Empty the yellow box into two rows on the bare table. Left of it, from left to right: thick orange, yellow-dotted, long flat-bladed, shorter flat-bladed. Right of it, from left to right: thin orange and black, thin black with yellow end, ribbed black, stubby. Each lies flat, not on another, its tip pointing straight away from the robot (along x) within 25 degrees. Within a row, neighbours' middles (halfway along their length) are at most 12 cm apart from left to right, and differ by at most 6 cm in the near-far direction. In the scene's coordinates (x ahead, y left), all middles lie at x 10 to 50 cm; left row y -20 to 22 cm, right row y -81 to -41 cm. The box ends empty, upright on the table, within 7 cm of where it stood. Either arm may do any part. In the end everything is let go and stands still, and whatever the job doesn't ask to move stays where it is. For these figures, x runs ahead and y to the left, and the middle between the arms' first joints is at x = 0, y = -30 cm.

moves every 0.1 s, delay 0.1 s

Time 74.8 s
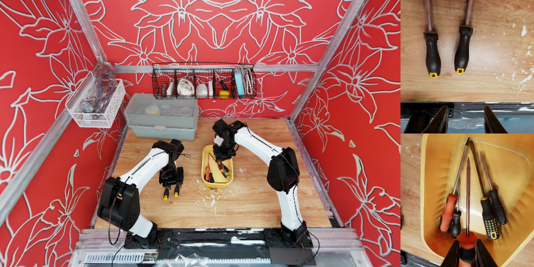C549 R525701372476597498595524518017 L470702336511598482599492515042

R548491478501503495490 L512499506502497498500
R547493482502503495490 L524498512504495497500
R545493484503503495490 L534497517505493495500
R544493485504503495490 L543493523508491493500
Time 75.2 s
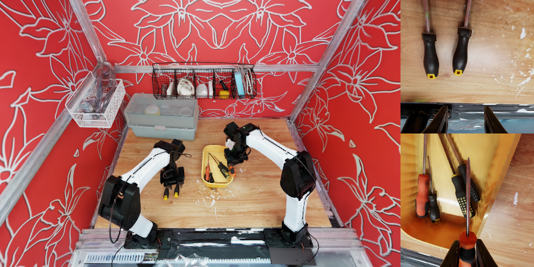C549 R540701365482598496597518513017 L473703337511598483598492517042

R544493485504503495490 L547490528510488491500
R544493485505503496490 L550489529511487491500
R532493490505502497490 L539491523508489492500
R532494489504501497490 L539491523508489492500
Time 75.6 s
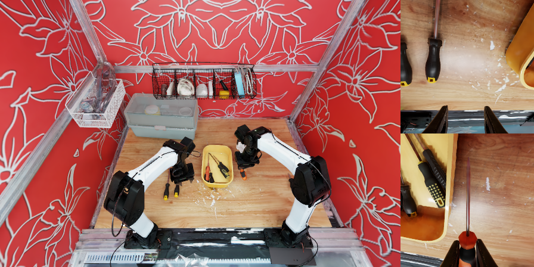C549 R553701360488599498599513509017 L484702343516598491596486524042

R533496488504501496490 L541490524509489491500
R541498484503502495490 L548489528510488491500
R533496488503502496490 L540489523509491492500
R531499489503502496490 L540489525509490492500
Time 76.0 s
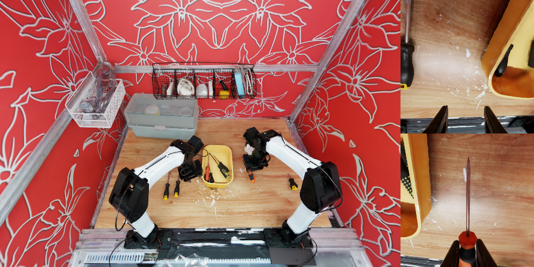C549 R563701357492600499600508505017 L495702348522598498593480531042

R532505487503502496490 L541489526509489492500
R539511483502503495490 L548488529511488491500
R531507487503502496490 L540488524510491492500
R520514493504500497490 L539488525510490492500
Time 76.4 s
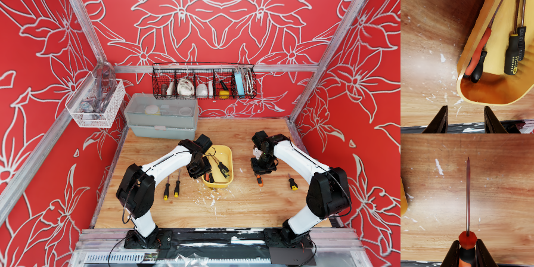C549 R573704353496600499600504501017 L505702352527596505589473537042

R513524496504499497490 L540489527510489492500
R512531496504500498490 L544490530511489492500
R510525498504500498490 L540490525510491492500
R508521503505500499490 L530496521509493494500
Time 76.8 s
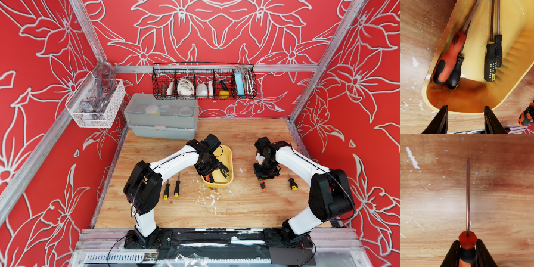C549 R577712351499600499600501501017 L515702357530595512584468543042

R505518504505500500490 L522500518508494495500
R504519502503500500490 L519503515507496496500
R504518500 L518505512506497496500
R504516500 L515506509505498497500
